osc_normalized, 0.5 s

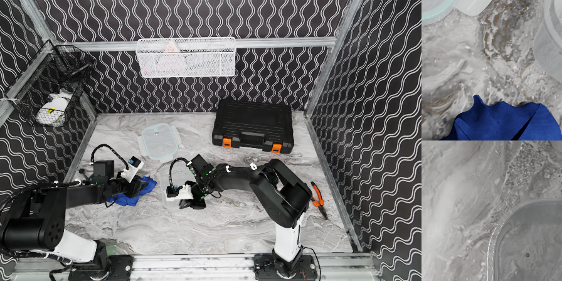R 199 46 56, -18 65 -74, 97 25 -2, 6. L 316 226 36, 55 -47 -69, -60 -80 5, 49. Camera -156 -72 869, 64 1 -77, -1 -100 -2

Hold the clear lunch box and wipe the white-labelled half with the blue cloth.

[0.000, -0.002, -0.002, 0.000, 0.000, 0.000, 1.00, -0.007, -0.001, -0.001, 0.002, 0.002, 0.004, 0.74]
